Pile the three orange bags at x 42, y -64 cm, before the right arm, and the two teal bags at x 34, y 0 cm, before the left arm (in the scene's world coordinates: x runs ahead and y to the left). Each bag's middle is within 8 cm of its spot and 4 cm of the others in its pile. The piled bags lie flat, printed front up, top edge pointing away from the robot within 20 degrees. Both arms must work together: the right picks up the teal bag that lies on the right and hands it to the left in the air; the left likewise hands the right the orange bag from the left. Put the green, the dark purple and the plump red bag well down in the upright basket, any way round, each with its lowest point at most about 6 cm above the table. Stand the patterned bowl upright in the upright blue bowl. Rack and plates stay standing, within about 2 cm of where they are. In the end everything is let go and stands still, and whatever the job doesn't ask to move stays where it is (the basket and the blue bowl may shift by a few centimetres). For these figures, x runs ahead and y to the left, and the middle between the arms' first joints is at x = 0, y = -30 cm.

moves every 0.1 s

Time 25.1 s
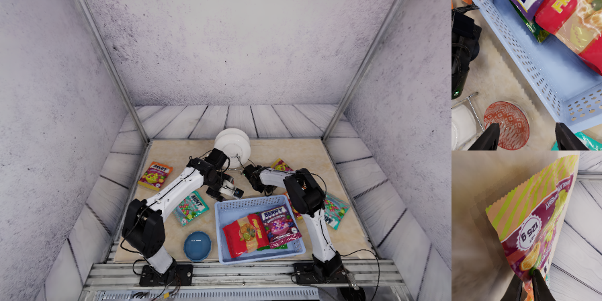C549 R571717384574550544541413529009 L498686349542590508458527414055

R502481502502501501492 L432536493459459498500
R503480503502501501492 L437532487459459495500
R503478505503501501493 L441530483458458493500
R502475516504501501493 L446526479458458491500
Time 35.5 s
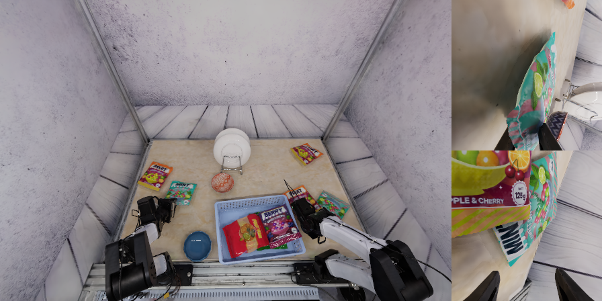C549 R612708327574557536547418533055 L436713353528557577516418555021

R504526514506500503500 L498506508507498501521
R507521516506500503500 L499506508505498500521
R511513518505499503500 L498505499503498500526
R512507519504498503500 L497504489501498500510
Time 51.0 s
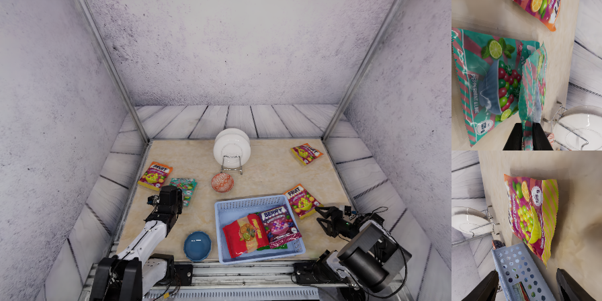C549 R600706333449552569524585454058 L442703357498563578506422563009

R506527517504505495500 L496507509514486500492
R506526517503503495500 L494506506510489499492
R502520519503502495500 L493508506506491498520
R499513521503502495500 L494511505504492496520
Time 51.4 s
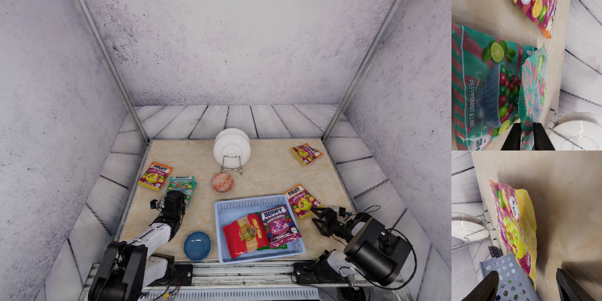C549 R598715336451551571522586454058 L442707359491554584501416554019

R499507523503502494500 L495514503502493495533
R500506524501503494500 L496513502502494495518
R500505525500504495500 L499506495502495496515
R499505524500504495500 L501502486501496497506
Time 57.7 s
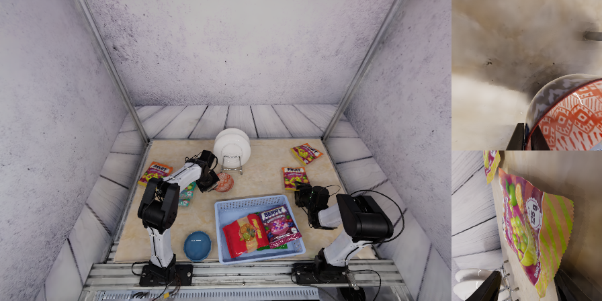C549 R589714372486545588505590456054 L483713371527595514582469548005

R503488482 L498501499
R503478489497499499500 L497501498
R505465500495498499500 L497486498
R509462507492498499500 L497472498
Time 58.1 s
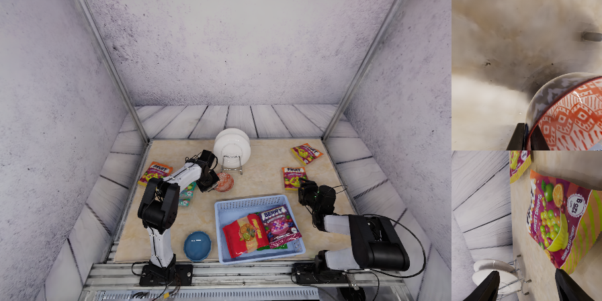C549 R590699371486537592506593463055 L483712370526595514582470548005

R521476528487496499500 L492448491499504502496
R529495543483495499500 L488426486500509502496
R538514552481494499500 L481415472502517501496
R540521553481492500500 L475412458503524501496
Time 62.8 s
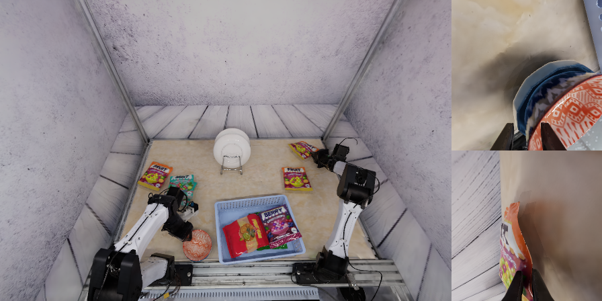C549 R627716430474552581514586450007 L458707310528595484582468453027

R496489499499501501494 L489466515501494501505
R496488500499501501494 L486464521502489501500
R496473500 L484482534504476500505
R496457501 L484499545505465498500
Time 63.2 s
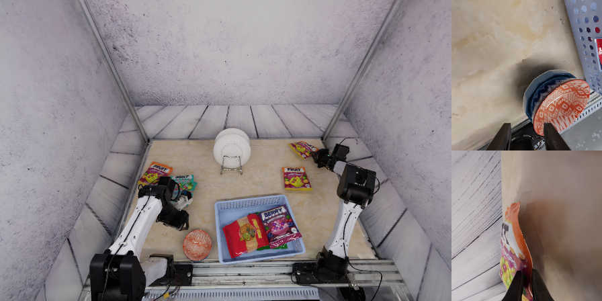C549 R627715430474552581514586450007 L454697318531595493588469465033

R485449480500490502494 L481511557507456495506
R473445460502480503495 L478513568511451493505
R460461437505468504495 L472512572513449491506
R453476425507460505495 L468510573514448490500
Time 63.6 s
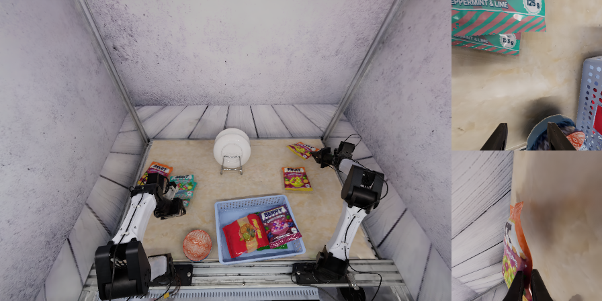C549 R621706419459552575520585452006 L447700335535592516593463507040

R453482424509457506495 L461506572515448487506
R451482427509456507495 L456502572516448486505
R453477436510459507495 L448497567518448484507
R457471442510463508495 L444492564519449483500
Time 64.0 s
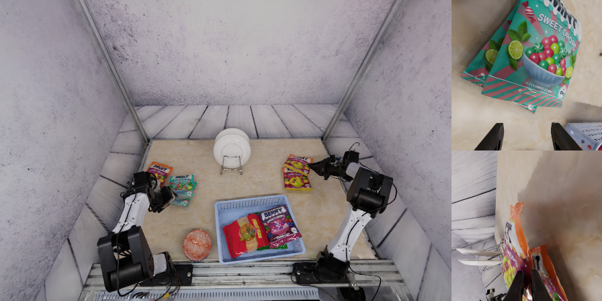C549 R611707399433549556533587463006 L434702352531584544572449547048

R465470454511468509495 L437488558521451481507
R469476460509472510495 L433483554522452480505
R476488468504481511495 L430479545524454478506
R481494474499489512495 L428475538525456478500
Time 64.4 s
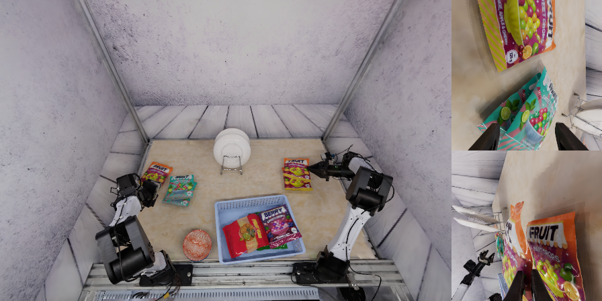C549 R606703391420544541541590482006 L414700364518569570531429563056

R486491482498495511495 L439476528523465482505
R489486491500498510495 L450477522521473486500
R491486495500499510495 L470482516515484492500
R492486496499500509495 L482487512511491497500
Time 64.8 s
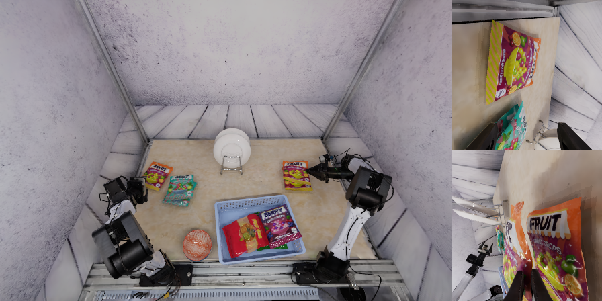C549 R604703389418542538539591484006 L401695369508556583503417556059

R493488496498500509495 L490492508507495500500
R495491497498501507495 L492496506505496501500
R497494499499500504495 L493499504503497502500
R499497499 L493499503503497502500
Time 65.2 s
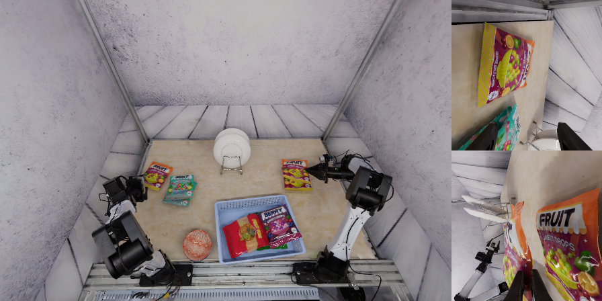C549 R602700388415537538533593483006 L401694370507553585500415553059

L493500503502498502500
L494499502501498502500
R500503500 L494499501
R500503500 L496499500
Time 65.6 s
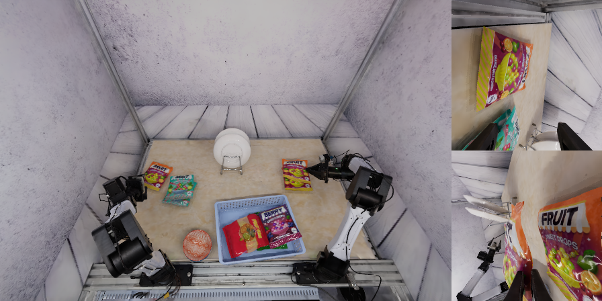C549 R602700388415537538533593483006 L400694370505552585500414552059

R501503500 L497499500
R500503500
R500502500
hold
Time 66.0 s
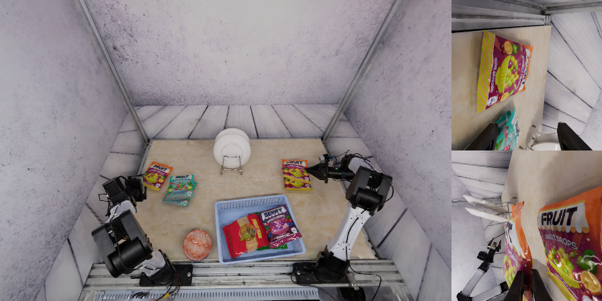C549 R602700388415537537533593483006 L399694370504552586501414552059

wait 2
R502508499502497495495 L500512504
R504514497504494491495 L500524508500501500500
R505520496506491489495 L501539511500502500500
R506524494505490487495 L502547511
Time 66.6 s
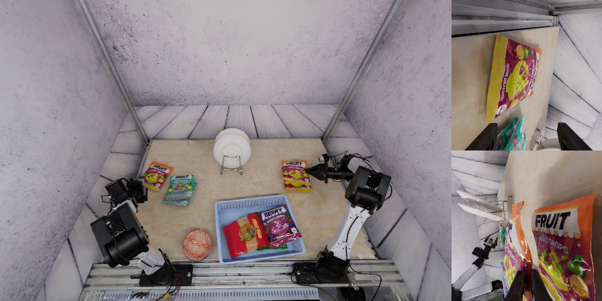C549 R603703388415540536538592489006 L398703372505554584499416554059

R504523493503492490495 L502540511502502501500
R503521493501495493495 L503530513504502503500
R500516495497498497519 L502516517505502504500
R498513497494501499519 L502509521505501503500
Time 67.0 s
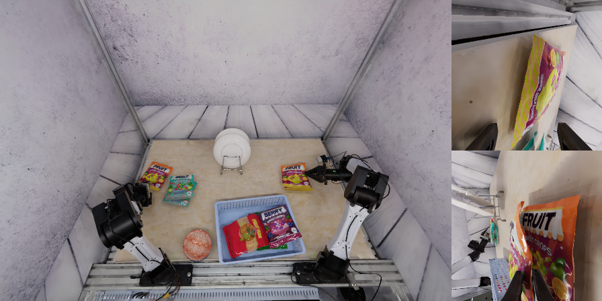C549 R604708388416543533543590494015 L398715374506554584500416554059

R497513498492502500530 L503503524504501502500
R496514498490504501516 L503503525
R500512496490504501519 L504503525
R503510494490503501511 L504504524
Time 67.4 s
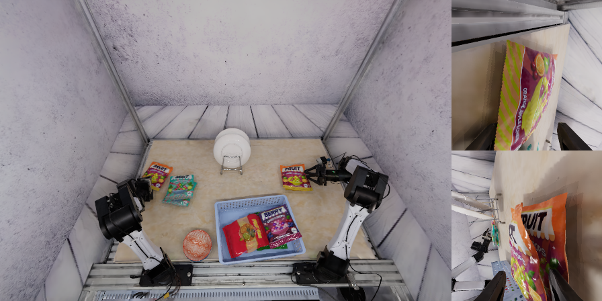C549 R604709388416543534541590487045 L398715382506551586503414551059

R509504493493502500513 L504500515499499499478
R514502490494501500507 L503496508499499499478
R515488491495500499500 L503491502499499499460
R513478491495499499500 L502486502500500499461
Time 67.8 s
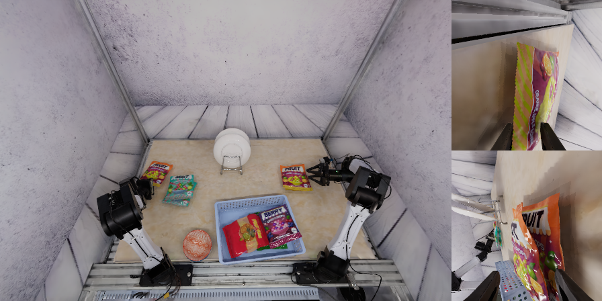C549 R608707387416542535539591484055 L399715384505551586503414551018

R494461490494497495500 L502480503501500500474
R475451488492494491500 L503487499498500498491
R449455485490493484500 L504495497496500497492
R430457486490493478500 L504494499497500498492
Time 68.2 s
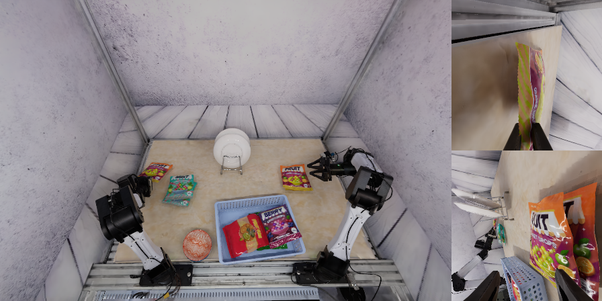C549 R600695386417548529545588482055 L398711385505550586503414550009

R421465485493498475500 L504481500498500498492
R426475487495503474500 L503468501
R436479489500511477500 L515450492500501500492
R444477493505517479500 L527434485502503502492
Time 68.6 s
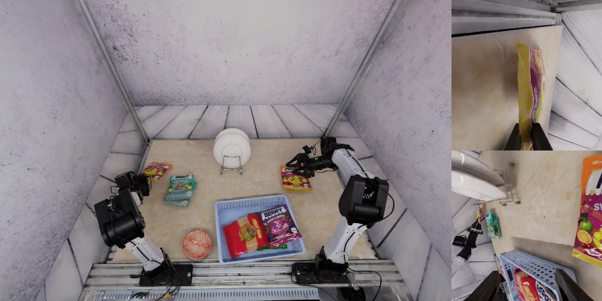C549 R574684379425563521560578482055 L399707383505554584501416554009

R448470492510522486500 L543433472506505505492
R450461494514525491500 L555445461507506506492
R454454491517527500500 L562470451504507505492
R457449490518528507500 L562483450503507505492
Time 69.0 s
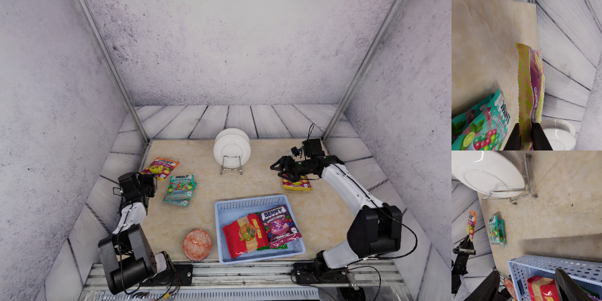C549 R553675369434568534565573480055 L414687373506547588510412547009

R462445485518528516500 L564487457504506506492
R465439482519528523500 L567486463506505506492
R472435477517526531500 L565484474507504505492
R477432474516524536500 L558483480508501503492
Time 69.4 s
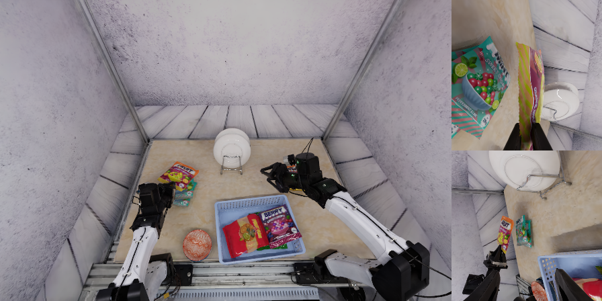C549 R537661354430548553545587480055 L442683359516543589523411539008

R488438481513521535505 L548480486508498500492
R495445488510518532505 L543477487509495498492
R503459501508515523500 L539472485510494495492
R506471507506513515500 L537467483512494492492
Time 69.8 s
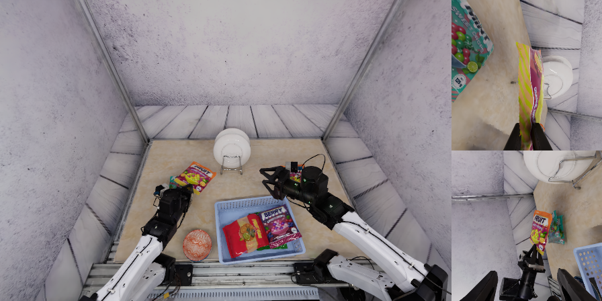C549 R532650347426528562521596481060 L461678353522538590526409532008

R507479510506511509500 L534463479513493489492
R506483508506509506500 L532460478513493486492
R506485507506507505500 L537455480512493484492
R506486506506507504500 L542450484512493482492
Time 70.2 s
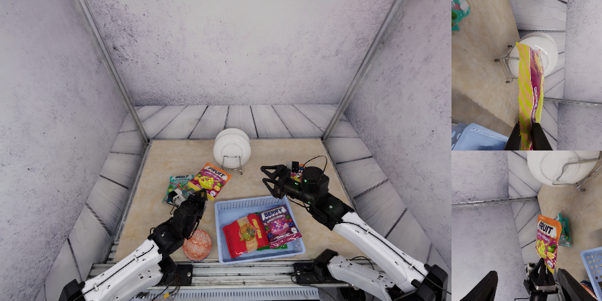C549 R533649348428525564517597481060 L475673345528531591522406525008

R505487505506506503500 L550448499511492483492
R504488504505505503500 L556453511510491484492
R503492503504503502500 L558465521508490486492
R502497503 L559474523508491487492
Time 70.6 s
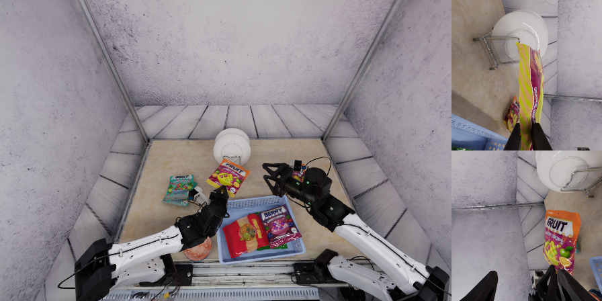C549 R534646349430519569513598485060 L498669346527527593518404522008

L549476518508494487492
L539476513508495486492
R500502500 L520474508507496487492
R500502500 L509473504506496488492
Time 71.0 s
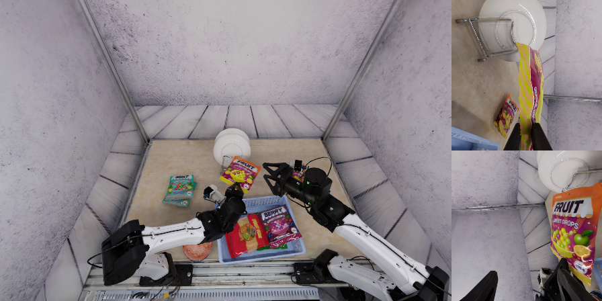C549 R534645349430519569512598486060 L510669350526523594514403520008

R500502500 L503475502505497490492
R500502500 L502477501504497491492
R500502500 L503478501504498492492
R500502500 L503479500504498493492
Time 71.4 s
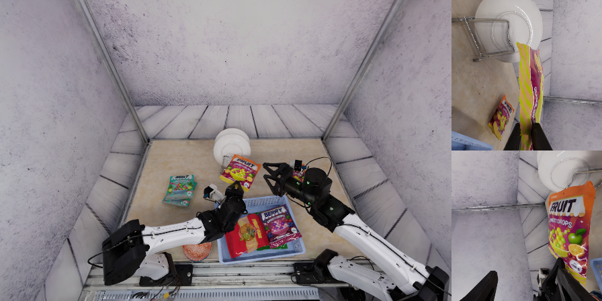C549 R534645349430519569512598486060 L510667350525521595511402518008

R500502500 L502482500503499494492
R500502500 L501489500502499496492
R500502500 L499494500
R499502500 L499497500
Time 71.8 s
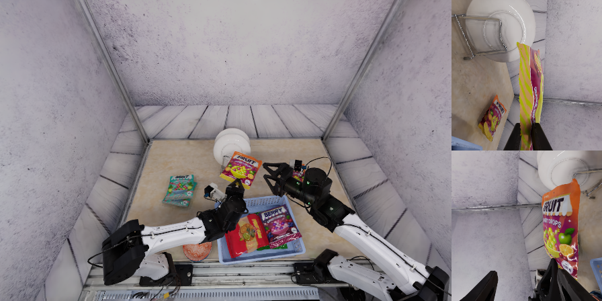C549 R534645349430519569512598486060 L511664351524517595507402516008

R499502499 L500498499
R499502499 L500498499
L500498499
hold
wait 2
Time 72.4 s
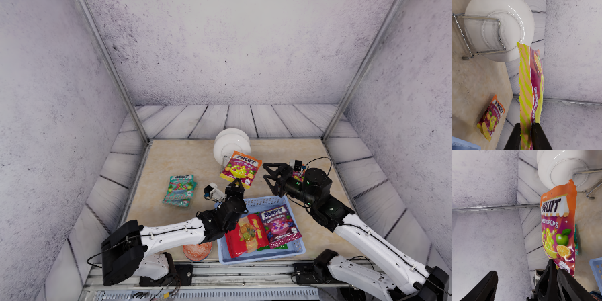C549 R534646349430519569513598486060 L510663350524517596506401516008

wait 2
R496514501498499498500
R492526502497497497500
R487538505496496496500
R482540506498495497500
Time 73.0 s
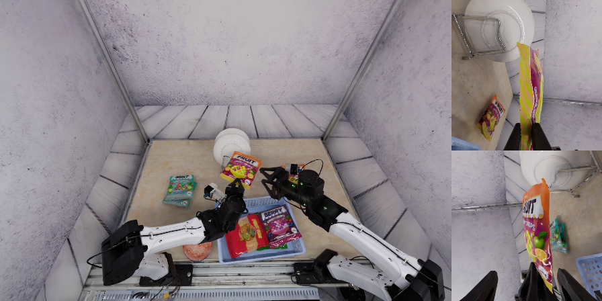C549 R532657351431527567518596479060 L510663350524517596506401516008

R478525511501495499500
R474511515504496502500
R473498517506497504500
R474493518507499505500
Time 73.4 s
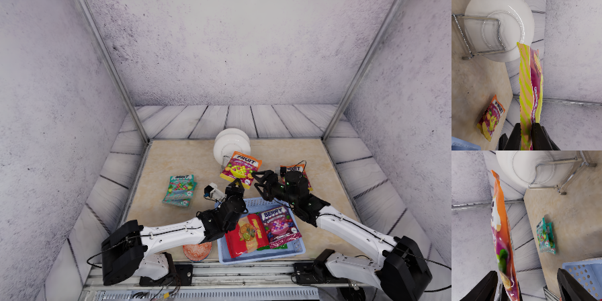C549 R526668355429533563522595476060 L510663350524517596506401516008

R481486513507500505474
R488481508506500505474
R494482505505501503485 L503497500
R496488503503501502500 L504496500501501497493
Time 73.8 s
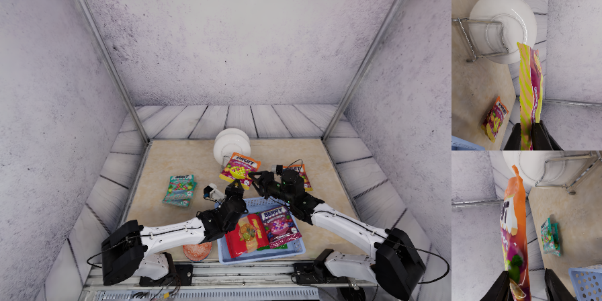C549 R523667356428528563520596480034 L510664350523519595508402517008

R496488503502501502500 L503496500501501497493
R496489503502501502500 L502496500
R496491502502501502466 L502498500
R498494502501501501466
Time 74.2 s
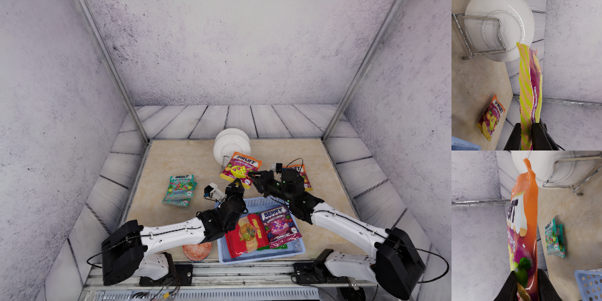C549 R522664357428526564519597483017 L510663350524517596505401516008

R500500501499500500484
R500501500499500500485
R500500500499500500485
hold
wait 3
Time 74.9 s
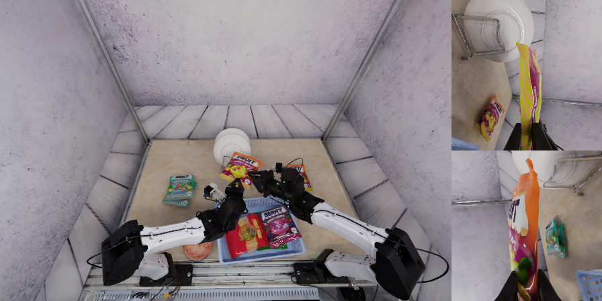C549 R522664357428526564519597483016 L510663350524517596505401516008

hold
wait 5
L500501500500500501514
L500501500500500501512
L500502500500500501510
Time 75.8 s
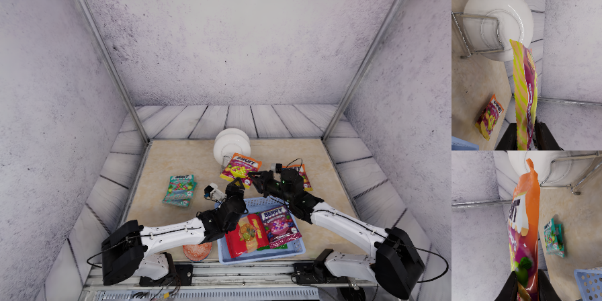C549 R522665357428527564519596480016 L511663350525516596505401516020

R500497500 L499502501
R500497500 L499502501
R500497500 L499502501
R500497500 L498502500500500501516
R500497500 L498502499500500501516
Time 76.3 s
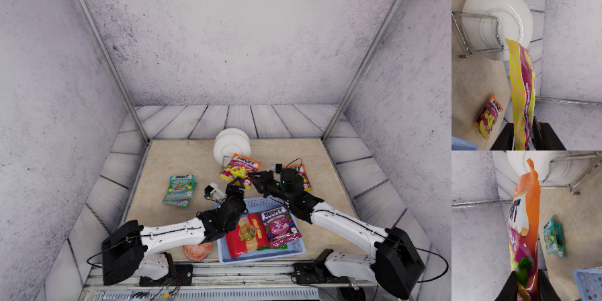C549 R522665357428528564520596480016 L511662350525516596504401515031

R500496500 L495502488499500502521
R499495501 L492504476499500503513
R510501501 L484505476498498504517
R520508501501499500490 L473510483497495506511
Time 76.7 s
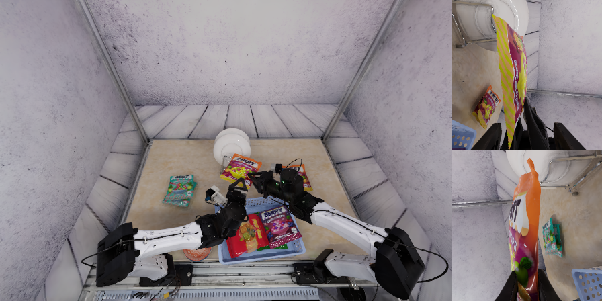C549 R523666357428528563521596480016 L512659344530514595502401514054

R540521497500497500490 L460522511493491512506
R556529492500496500490 L452531532489489517500
R562531489501492500490 L440537547484488519500
R558529488502488500490 L436537549481490519500
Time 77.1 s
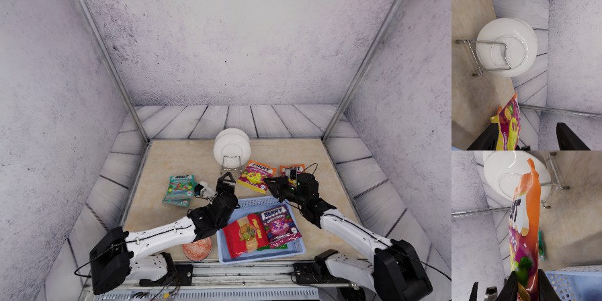C549 R543679358431534564522594475016 L497663355515524596510403522057

R553523500503483500490 L433535541478493516500
R550520511503480499490 L431535534476495514500
R548518522501478499490 L427538523473496511500
R547510529501478499490 L425537514472496508500
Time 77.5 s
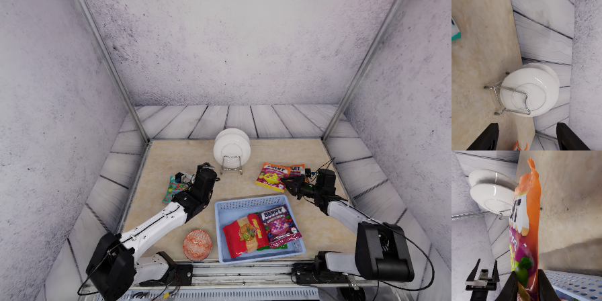C549 R563688364428537559526593473016 L476669368501540592515409540057

R545502525503479500490 L423536502471496503500
R543502518502481501490 L423535492470495499500
R541507508499483503490 L425533480471495494500
R540509503496485505490 L429530471472494490500
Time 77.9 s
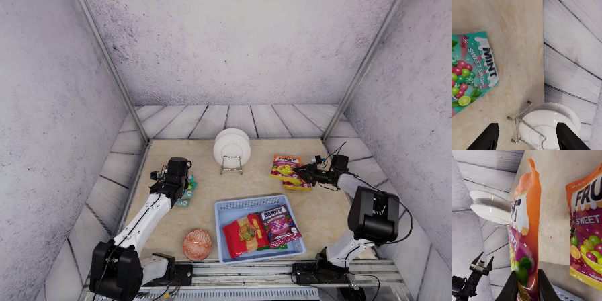C549 R584690381424540551536591482016 L445676372490563577505423563057

R539509498495487506490 L447526467476496489500
R538507495494488507490 L463521466480498489500
R530502489494489509490 L485515473486501492500
R523499485494491512490 L499511479490502494500
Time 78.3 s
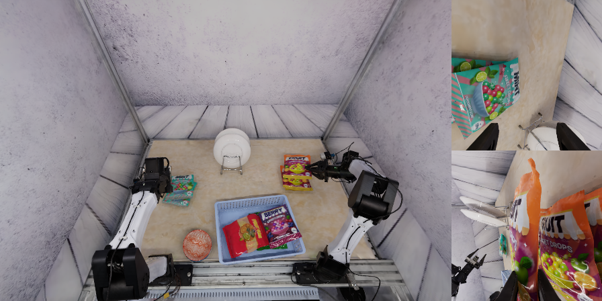C549 R601695386422544544543589486016 L431681366493574567494433574057

R507494481494494513490 L504508485493502497500
R495491481494496513490 L501506488495501498500
R489488483494498513490 L499505489496500499500
R489487488495499513490 L499504489496499500500
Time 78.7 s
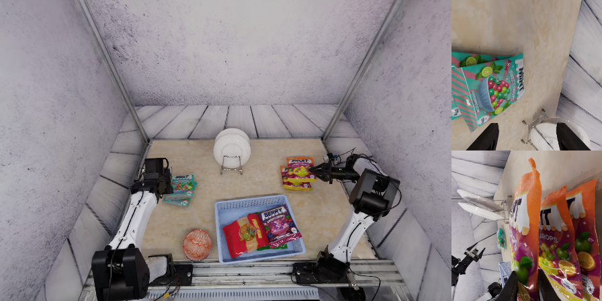C549 R604696383419544539543589487016 L433681365496576565495435576057

R491488491495501512490 L500504491496499500500
R492488493495501512490 L499503493497499500500
R493490494495501511490 L497503496
R494492495495501510490 L498501499
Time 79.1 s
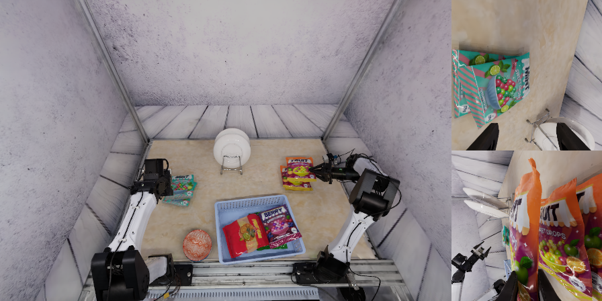C549 R603694382417541539539591486016 L433682363496578562495437578057

R496495496496501507490
R498497497497501505490
R499499498498501502490
hold
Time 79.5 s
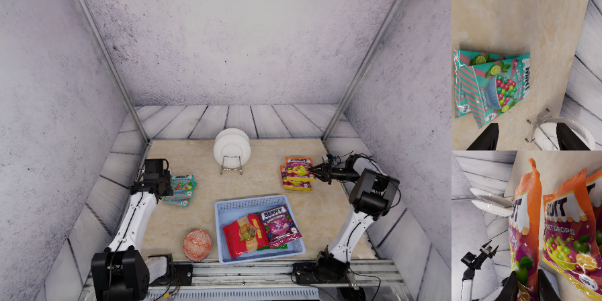C549 R601693382415537538533593483016 L433682363496578562495438578057

hold
hold
hold
hold
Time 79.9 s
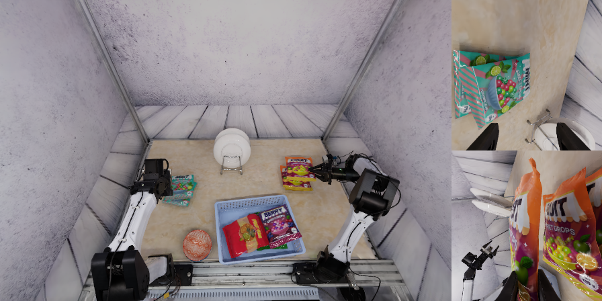C549 R601692382415537538532593483016 L433682363496578562495438578057

hold
hold
hold
hold
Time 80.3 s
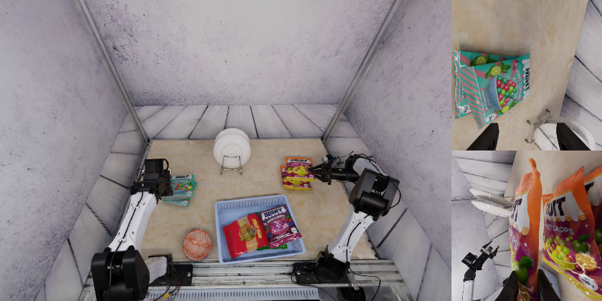C549 R601693382415537538532593482016 L432682363496578562495438578057

hold
hold
hold
R499508499503499499490
R497518499506499499490
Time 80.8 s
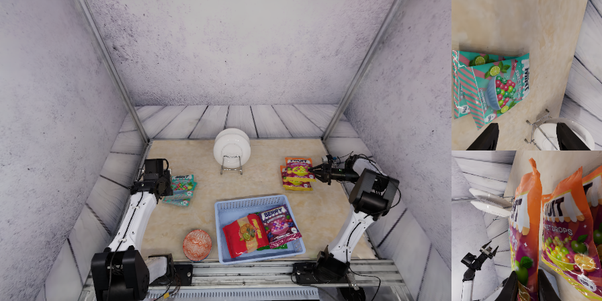C549 R601694381415537538532593482016 L432682363496578563494437578057

R496524499508498499490
R497525501509498499490
R499520504509499499490
R500520505507499500490
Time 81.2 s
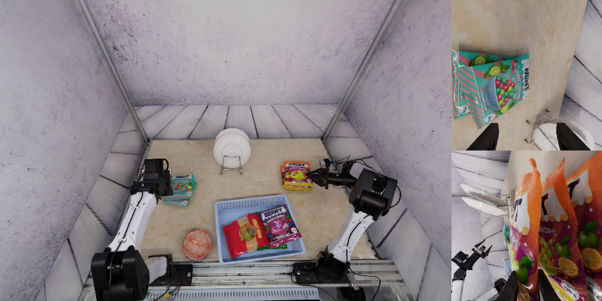C549 R600701380415537539534593487016 L432682363496578563494437578057

R498516505502500502520
R497511506499501503520
R498507504497502504528
R500507502495502504514
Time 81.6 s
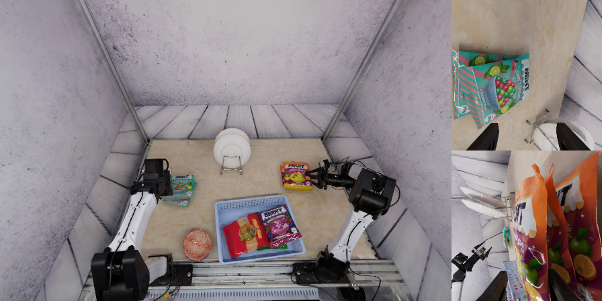C549 R601703381415535540532594487043 L432682363496578563494437578057

R506506497495501503512
R513505494496501502505
R519503491497500502507
R523500489
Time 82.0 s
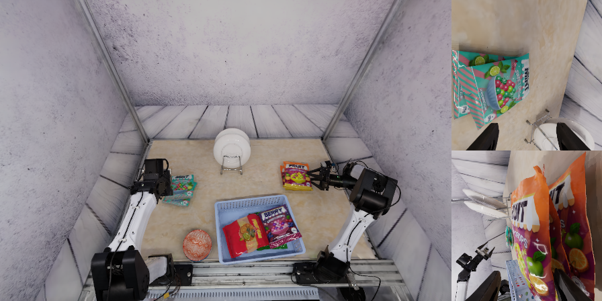C549 R604703380415534541530594485054 L432682363496578563494437578057

R518487490
R510475491498498500500
R494466486499492491500
R482460479501486482500
